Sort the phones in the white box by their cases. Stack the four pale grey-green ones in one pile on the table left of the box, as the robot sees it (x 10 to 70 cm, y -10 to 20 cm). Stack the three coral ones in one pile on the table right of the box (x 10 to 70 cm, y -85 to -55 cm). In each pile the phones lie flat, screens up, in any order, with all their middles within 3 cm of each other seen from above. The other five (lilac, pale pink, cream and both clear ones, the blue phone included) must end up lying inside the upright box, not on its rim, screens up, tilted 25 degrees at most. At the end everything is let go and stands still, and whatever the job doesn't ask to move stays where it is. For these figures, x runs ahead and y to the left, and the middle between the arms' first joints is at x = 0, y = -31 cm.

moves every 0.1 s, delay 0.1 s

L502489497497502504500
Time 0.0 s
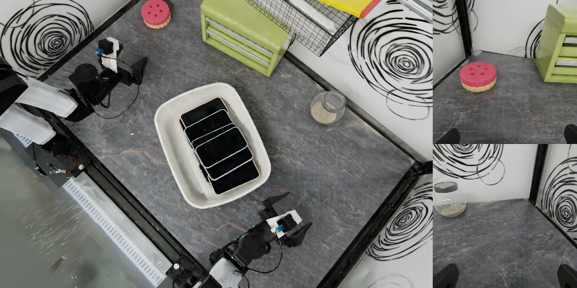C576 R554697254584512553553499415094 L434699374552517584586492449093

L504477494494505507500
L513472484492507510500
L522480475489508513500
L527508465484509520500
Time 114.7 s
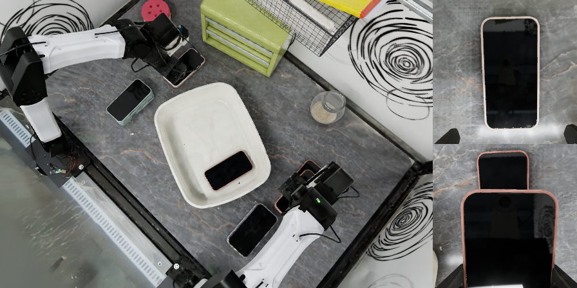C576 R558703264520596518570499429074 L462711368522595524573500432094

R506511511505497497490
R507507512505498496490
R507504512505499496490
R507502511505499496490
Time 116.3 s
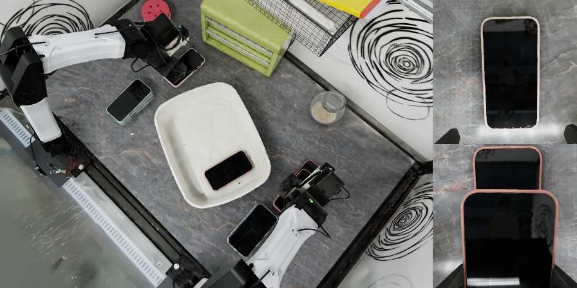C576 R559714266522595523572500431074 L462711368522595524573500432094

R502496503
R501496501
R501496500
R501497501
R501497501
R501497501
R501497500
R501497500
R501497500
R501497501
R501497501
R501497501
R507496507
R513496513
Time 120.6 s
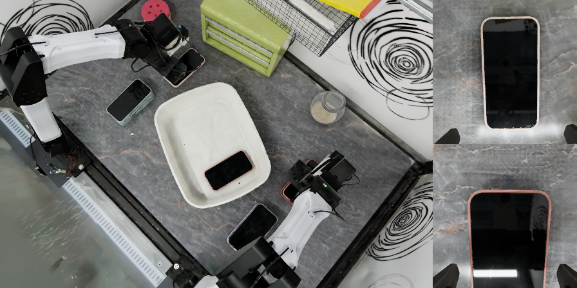C576 R568716275521595524573501432093 L462711368522595524573500432094

R485449499500503500500
R473459498499505501500
R465467497498507501500
R460475497498508501500
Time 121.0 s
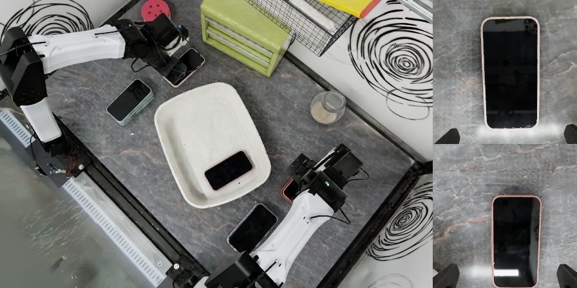C576 R564701277522594526573502432093 L462711368522595524573500432094

R458483495498509500500
R456493493497510501500
R457499492497511501500
R459500494498512500500
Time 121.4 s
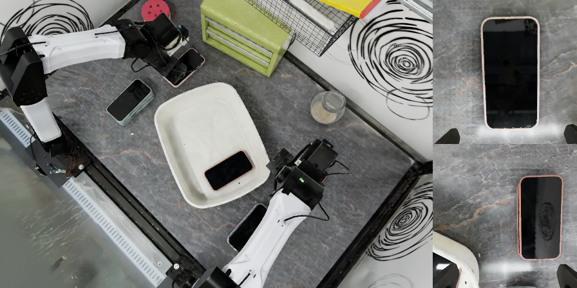C576 R552695278523594525571502429093 L462711368522595524573500432094

R461499494498512499500
R462497495499512498500
R463497495499513498500
R463498494499513498500
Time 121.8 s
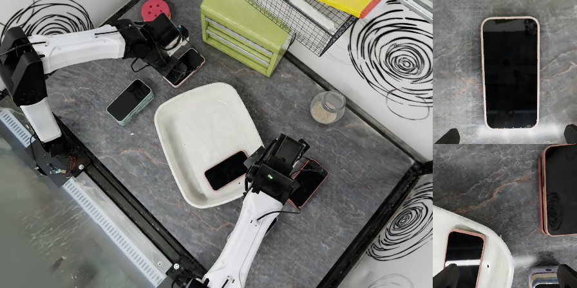C576 R535696279523595523566502425093 L462711368522595524573500432094

R463498494498513498500
R463499493498513498500
R464499493498513498500
R464501492498513498500
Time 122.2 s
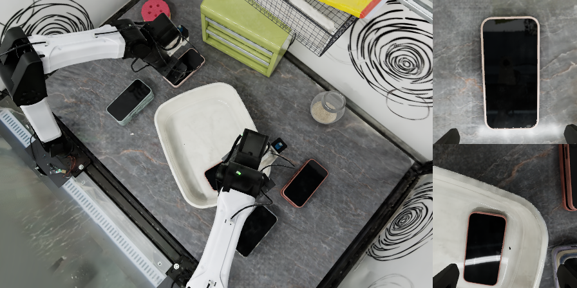C576 R520695280524595521561502421093 L462711368522595524573500432094

R465503492498514497500
R466507492498513497500
R469510491498512497500
R482508491499511497500
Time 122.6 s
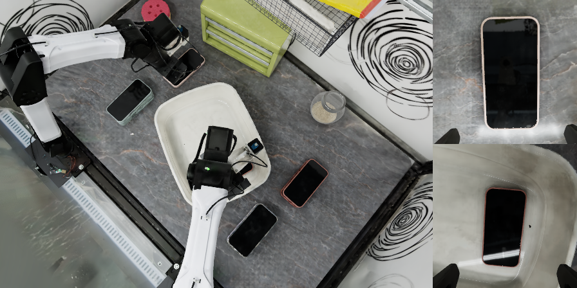C576 R506697281524595519556502417093 L462711368522595524573500432094

R490512492499509496500
R496515494499508496500
R496517495499505496500
R497515498500504496500
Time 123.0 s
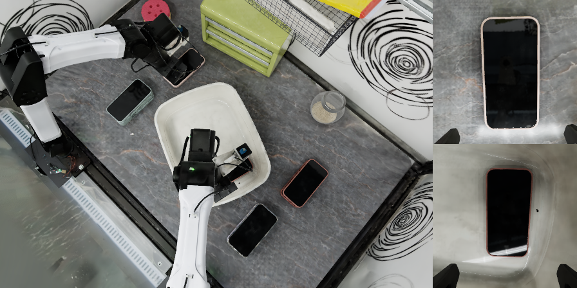C576 R500701279525595517552501414093 L462711368522595524573500432094

R501514499500503496500
R504513500499503495500
R505513499499503495500
R506513499499503496500
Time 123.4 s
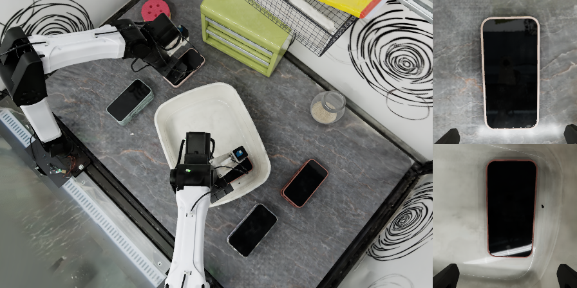C576 R498704279525595518551502414093 L462711368522595524573500432094

R506514498498502496500
R506514498498502496500
R506513498498502496500
R506510497498502496500
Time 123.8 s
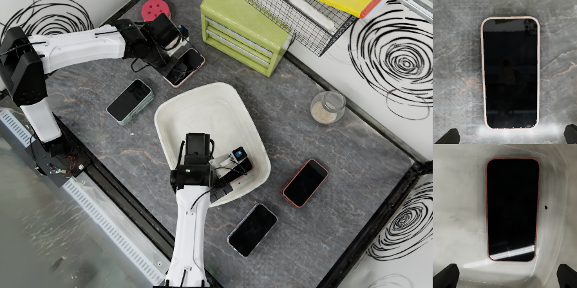C576 R498707279526595518550503414093 L462711368522595524573500432094

R506507498498502496500
R506505498498502496500
R506505497497502496500
R506505496497502496500
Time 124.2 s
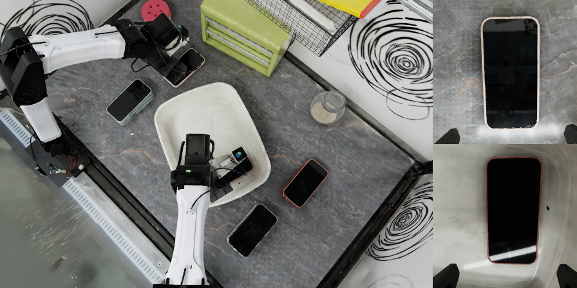C576 R498708279526595518550503414093 L462711368522595524573500432094

R505505496497502497500
R503502497498501497500
R502501498
hold
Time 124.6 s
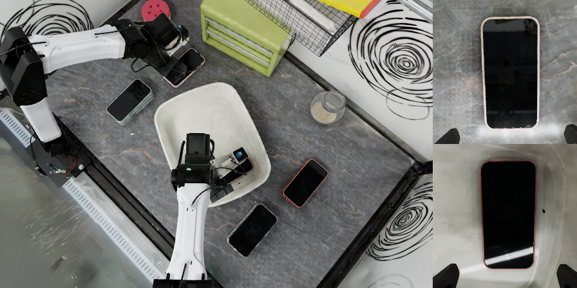C576 R499709279529594516549500413093 L462711368522595524573500432094

hold
hold
hold
R507506504 L507505506
R514511508 L513510512
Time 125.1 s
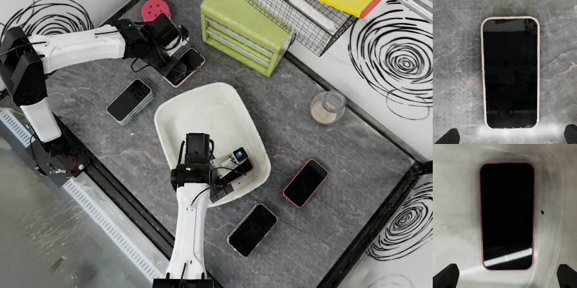C576 R500709279530594516549499413093 L462711368522595524573500432094

R523517513 L521517520
R529519517500498500500 L524521524
R524520517 L520522521
R516519516502496501500 L516520516502501498500
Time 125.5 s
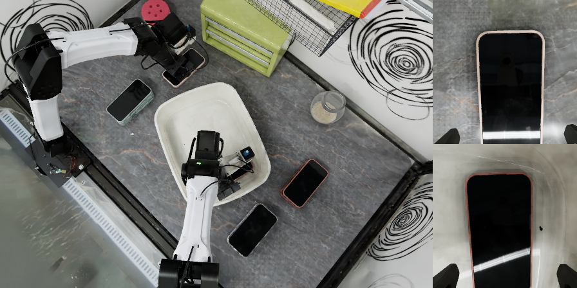C576 R506715281531594512547496412093 L467717372520595522573501432094

R508516513503496501500 L510517510502501498500
R503514510503497501500 L509514507502501497500
R501513507503498502500 L507513505502501497500
R501512506502498502500 L504514504
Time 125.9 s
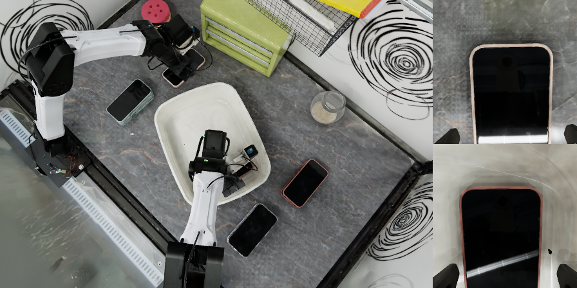C576 R509721283531594512549495413093 L470721375521595523573500432094

R501508505502498502500 L501515502
R501506505502498502500 L499515501
R501503504502498502500 L499512500
R501502504502499502500 L499510500
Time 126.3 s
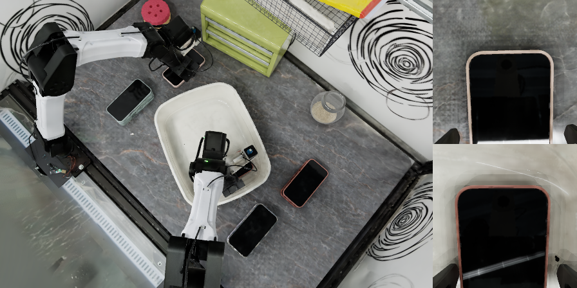C576 R509724283531594513549496413093 L470723375523594524573500432094

R501501503 L499509500
R501501503 L498509500
R500501502 L498509500
R501501502 L498508499
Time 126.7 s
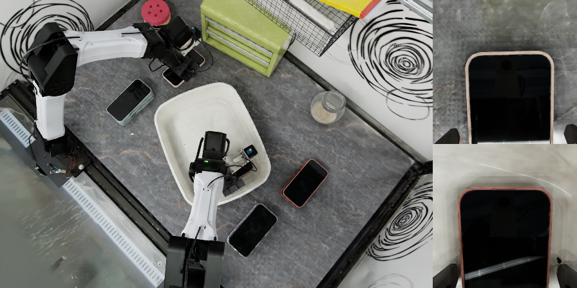C576 R509724284531594514549497413093 L471724376523594524573500432094

L499505500
hold
R499501501500499501468 L500500500500500500469
R499501500500499501468 L500500500500500500469
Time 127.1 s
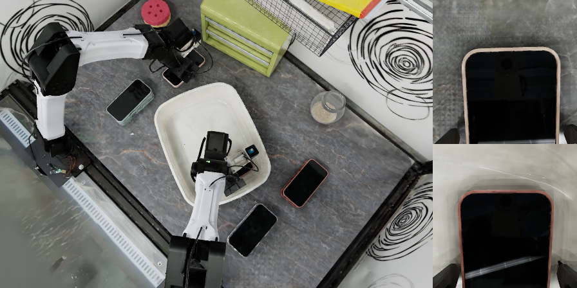C576 R509724284530594515549498413086 L470725376523594524573500431087

R499500500500499500483 L500500500500500500483
R499500499499500500488 L500500500500500501488
R499500499500500500488 L499500500500500501488
R499500499500500500488 L500500500500500500488
R500488499 L500488500
R500476499 L500475500
R500462501 L500461500
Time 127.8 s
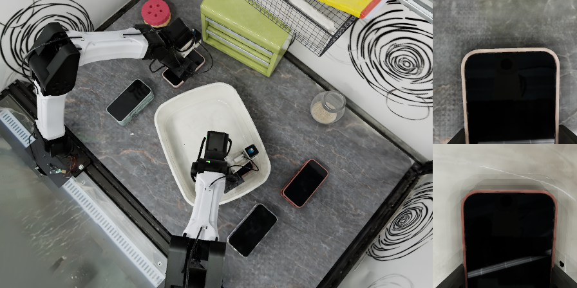C576 R509724284530594515550498413074 L470725375522595523573500431075

R500448502 L500448500
R502437506504500499490 L504437501
R502433507505500498490 L505430501503500497490
R504436503504500498490 L505426495503501496490
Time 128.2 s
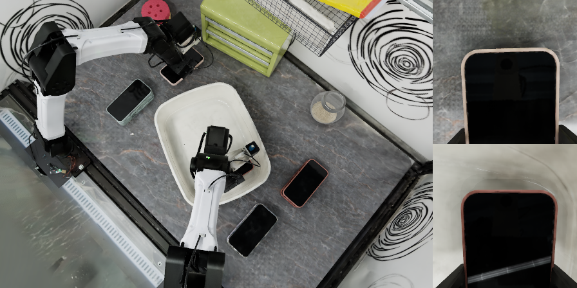C576 R509714284528595513550497414074 L470719375519596520573501431075

R506440498502499499490 L506424490503501495490
R515445492502497499490 L507429479503504496490
R523447490503495499490 L509434471503506496490
R532456487503494498490 L511445461503508496490
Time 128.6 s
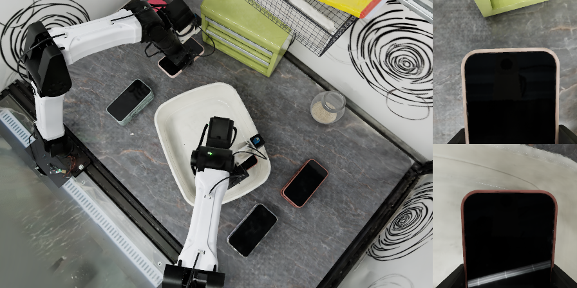C576 R511701284527595513552497415074 L471705374519596520572501430075

R536464488504492498490 L512452456503509496490
R538472489504491498490 L512459456503508495490
R539477491505490498490 L512464457503507495490
R539478492506489498490 L512469457503507494490
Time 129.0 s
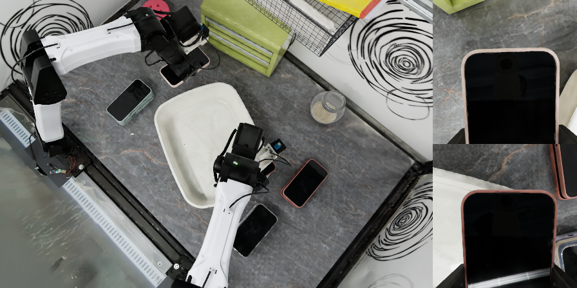C576 R523696278525596512555496417074 L475699360521596518563501423075

R539479494507489497490 L510473457503507495490
R539479495507488497490 L510476457503506495490
R539479497508488496490 L512475458503506495490
R540479497508488496490 L512474459503506494490
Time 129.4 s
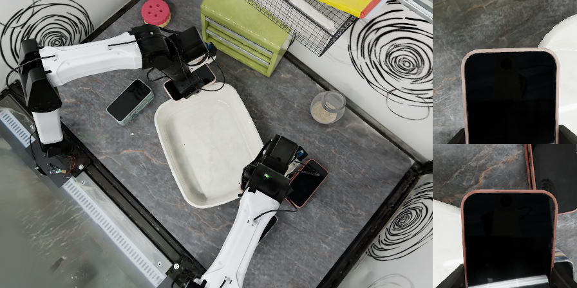C576 R534696273523597513560497420074 L479698348522596515556500417075

R542479499508488496490 L512474459503506494490
R543481501508488495490 L511477460503505494490
R544485502507488495490 L511480461503505494490
R541496503506489496490 L510487463503505494490
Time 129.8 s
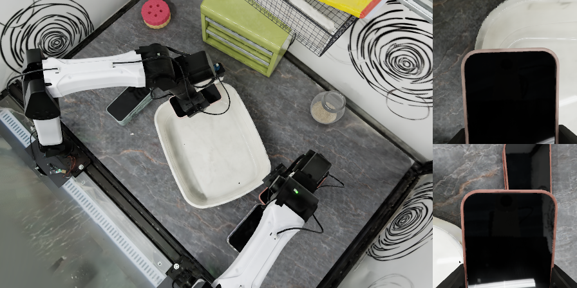C576 R546695268521596516565499424074 L483698334523596513548500412075

R538504503506490496490 L511493465503506493490
R529513507506492495490 L511503473503505492490
R521518510507494495490 L512507480503503492490
R512513511506496495490 L512499490503501491490
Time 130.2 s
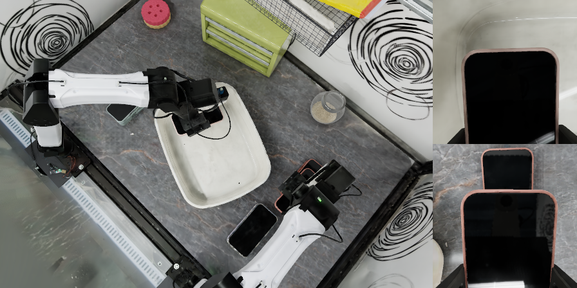C576 R558701264519596518571499429074 L484705320522597510539501408075

R509511511506497496490 L514497496503500490490
R509505512506498495490 L513499500503499490490
R509504512506499495490 L511503501503498492490
R508503512506499496490 L510501501502498492490
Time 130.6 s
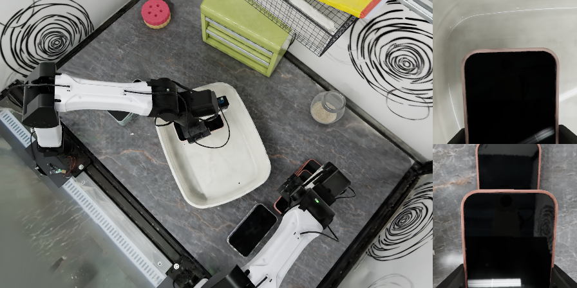C576 R558708264519596519573500431074 L485711318524597510537501407075

R508499510505500496490 L512498501502498492490
R507495510505500496490 L511498501502499493490
R507491510505500496490 L510497500502499494490
R507491509505500497490 L509498500502499494490
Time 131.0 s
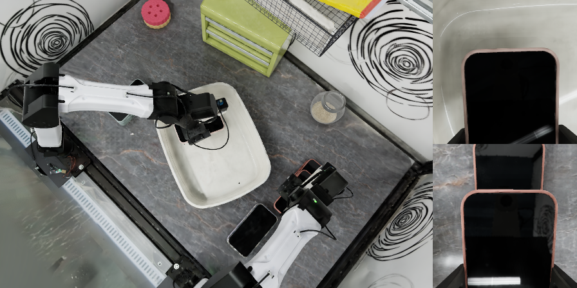C576 R559711265519596520573500431074 L485714318526596511538500407075

R506491508505500497490 L508500500502499495490
R505491508504500497490 L507501500502499496490
R505491508504500497490 L508499500502499496490
R504492505503500498490 L508496500502499495490
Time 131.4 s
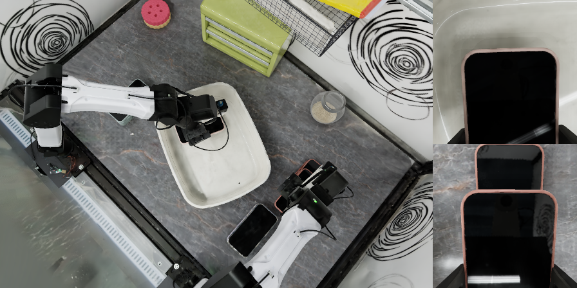C576 R559711265520595522573500432074 L486717318526596511538500407075

R504493504503500498490 L507493500502499495490
R503493503 L507491500502499496490
R502494503 L508490500502499496490
R501494502 L508489500502499496490
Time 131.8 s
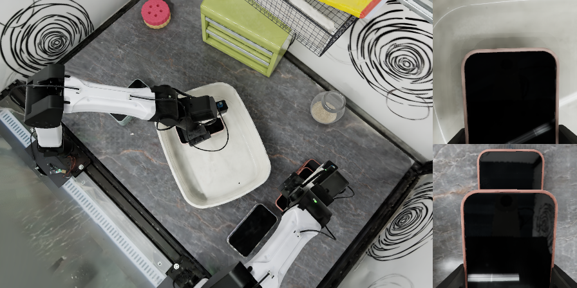C576 R560710266521595523573501432074 L486718318526596511538500407075

R501494501 L508489501502499496490
R501495501 L507490501501499496490
R501495501 L506490500501499496490
R501495501 L506491500500500497490
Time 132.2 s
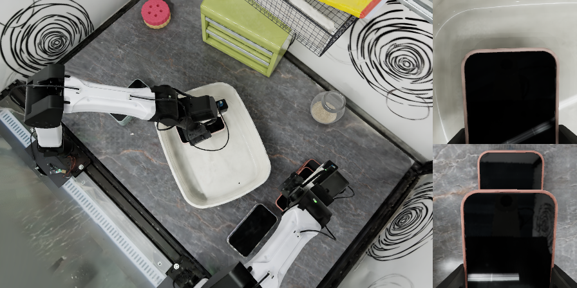C576 R560710266521595524573501432074 L486718319527595512539501408075

R501496500 L505491500
R501497500 L504492500
L501494499
L499496499
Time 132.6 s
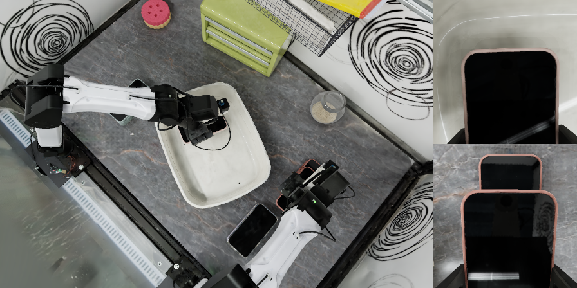C576 R560709267522594524573500432074 L488717319529595513539500408075

L499497499
L499497499
L499497499
L499498499
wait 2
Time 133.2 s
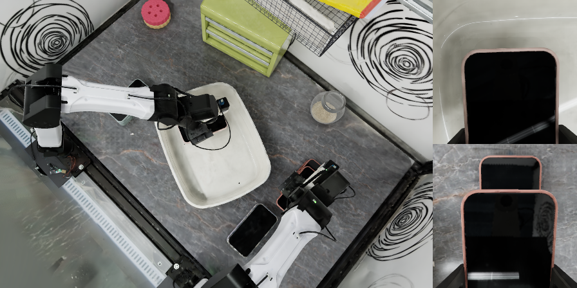C576 R560709267522594524573500432074 L488716319530595513539500408075

L498502499
L498502499
L498502500
L498502500
L499501500
L499501500
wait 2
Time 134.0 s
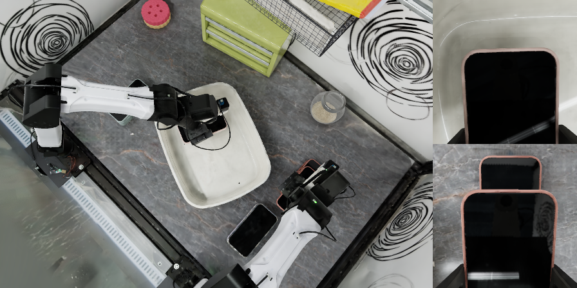C576 R560709267522594524573500432074 L487716319530595512539500408075

hold
R506501506 L504504502
R512501512 L508507503
R519503520 L509510503
R521512522 L510515503
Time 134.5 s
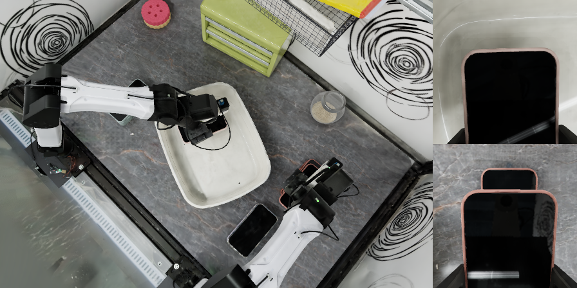C576 R562706268524594526573500432074 L488716319530595512539500408075

R514524515496500504490 L507522502
R507530508496500505490 L506526501
R500531502496500504490 L505526501
R498530501497500503490 L504526501
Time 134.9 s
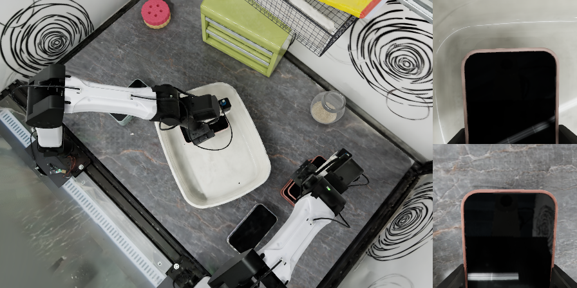C576 R569708274524593526573500432074 L489717319530594512539499408075

R499528501498500502490 L502527501
R498529500498500502490 L500529500
R496530498497500503490 L498528500
R495529497497500503490 L498526500
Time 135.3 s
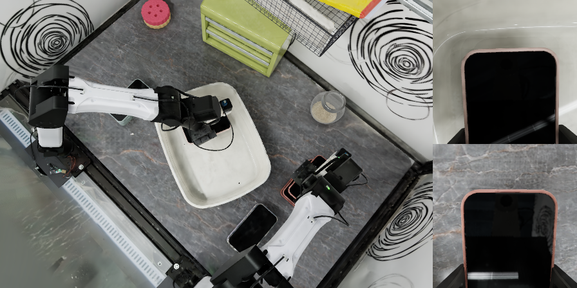C576 R570710275525593527573500432074 L491719319532594512539499408075

R495525498497500503490 L498523501
R495523498497500503490 L498522501
R495522498497500503490 L498522501
R495522498497500503490 L497522500500500503490
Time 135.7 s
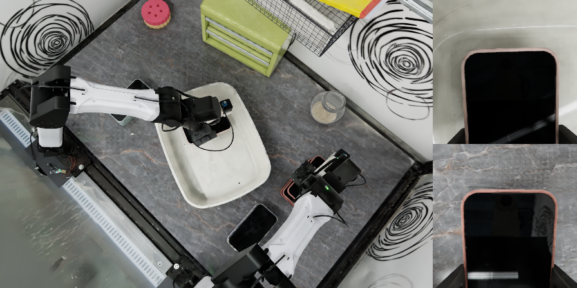C576 R570712275525593527573500432074 L491719319532594512539499408075

R495522498497500503490 L497522500500500503490
R495520497497500503490 L496520500500500503490
R496513498498500502490 L498512500
R498504500 L501502500
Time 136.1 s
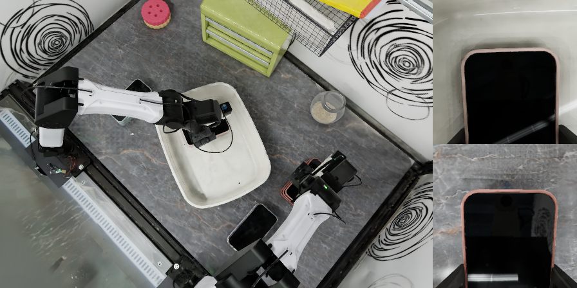C576 R569717274522594524573500432074 L490724319530595512539500408075

R500498502500500500520 L501500501501500500520
R501498501500500500520 L500500501501500500520
R501498500500501500515 L499500501500500500515
R500498499 L498500501
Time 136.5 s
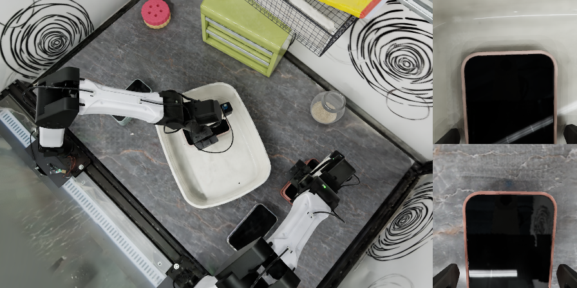C576 R569718275522594525573500432093 L491725319531594512539499408093

L496501500
L496501499
R500486499 L496489500
R500473499 L496477500
R497461497 L497463500
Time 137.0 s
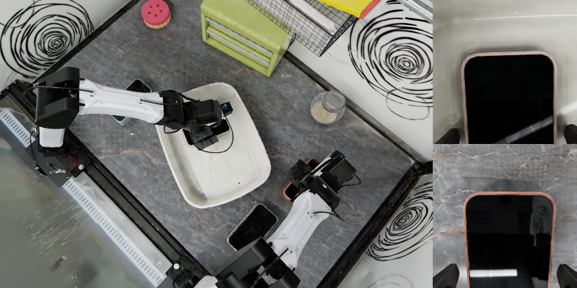C576 R569716275522594525573501432093 L490725319530595512539499408093

R493455493 L501449500
R482457483498500501500 L502439500501498498500
R475460477497500502500 L500437500501496498500
R468470471497500503500 L492440501500493499500
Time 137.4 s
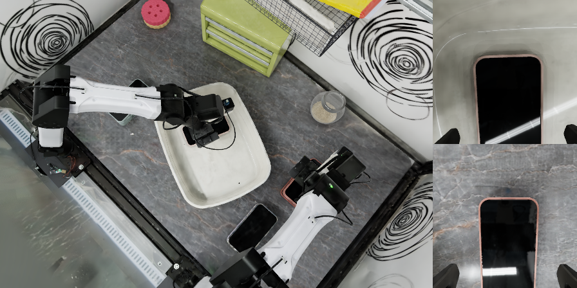C576 R568704274523594525573501432093 L491714319530595512539500408093

R463479467496500504500 L485445502500491500500
R459490464495500504500 L473452502500490501500
R458495463495500505500 L466456503500489501500
R459498464495500504500 L459464504500489500500
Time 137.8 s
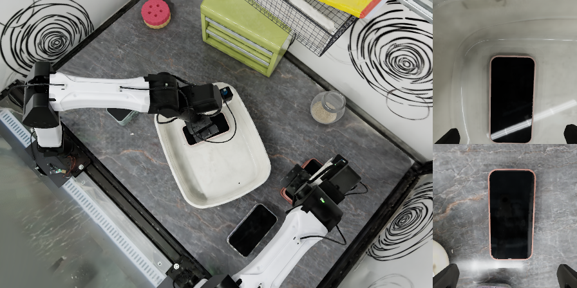C576 R559696266522594524573501432093 L489701320529595515545500411093

R461499465496500503500 L454474505500489500500
R461500465496500503500 L449487505499489501500
R461502465496500503500 L450493506499489501500
R462503465496500503500 L453494508500489500500
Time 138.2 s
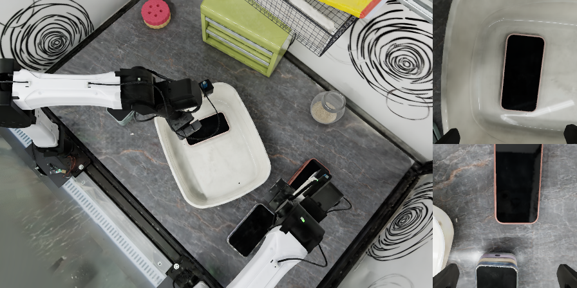C576 R547694257520595523573501432093 L476694320528595517551500414093

R462504465496500503500 L455493510500488499500
R461505465495500503500 L456492510501488499500
R461506464495500503500 L456492509501488498500
R461508464495500504500 L456493509501488498500
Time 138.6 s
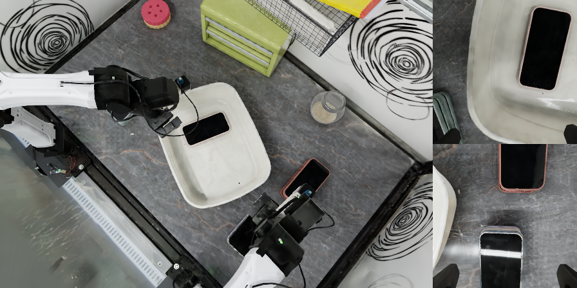C576 R536693248519596522574501432093 L462694321525595519559501419093

R461509463495501504500 L454494509500489499500
R461511464495501504500 L454495509500489499500
R461513464496500503500 L453496509500489500500
R469520469496500503500 L452497507500489501500
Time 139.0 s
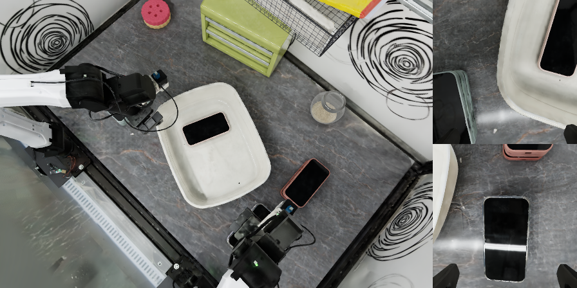C576 R525694239518596521574501432093 L449693324525594522566500425093

R477525476496501503500 L453498507500490501500
R486523485496501503500 L465499505500493501500
R492516491496500502500 L468499505500495502500
R497508495 L472500504500497502500
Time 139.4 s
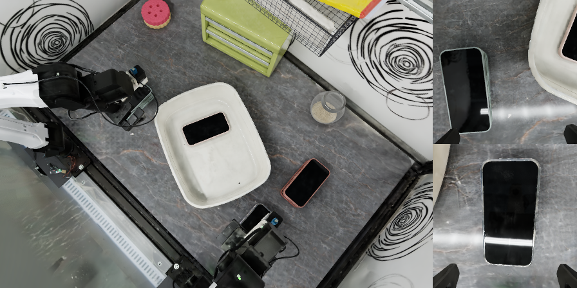C576 R519699233516597519573502432093 L438692325524594523571499429093

R498505496 L471501504500497502500
R498505496 L473500502
R498505496 L477500501
R498505496 L481500501
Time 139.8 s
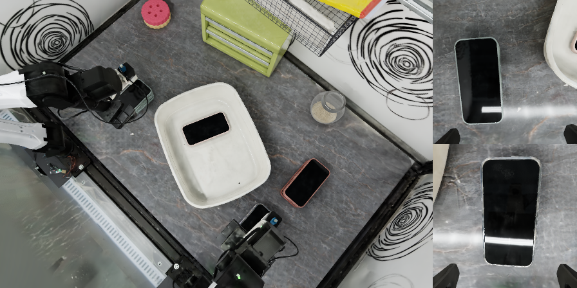C576 R518699233516597519574501432093 L430692327524594525573499432093

R498505496 L482501500
R498503497 L483501500
R499501499 L484501499
L484501499
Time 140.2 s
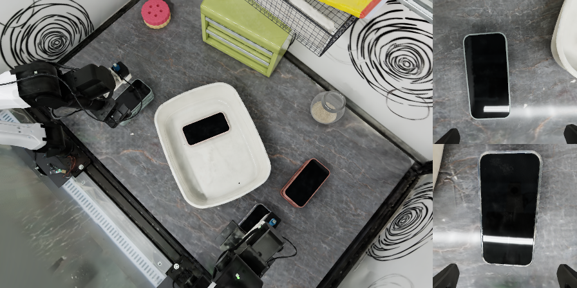C576 R518701232516597517574500432093 L427692327524594525573500432093

L486502498
L489502498
L492502497
L494501497
